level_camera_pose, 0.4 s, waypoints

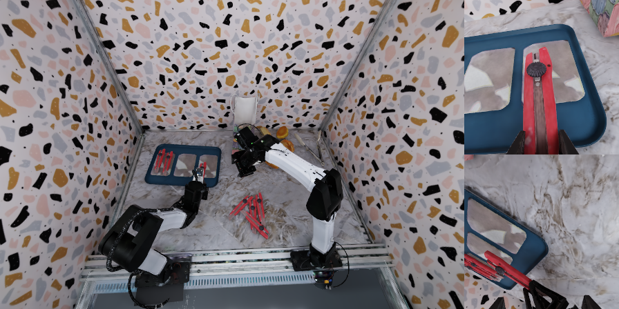R 41 716 480, -37 91 18, 39 33 -86, 60. L -131 800 461, 3 45 89, 99 12 -10, 28. Camera 882, 2 79 62, 100 -3 0
R510679370463591518539533414060 L467700365503545589599512490028

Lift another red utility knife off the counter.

R516685361475597508549520415060 L456699376501539592600507496000
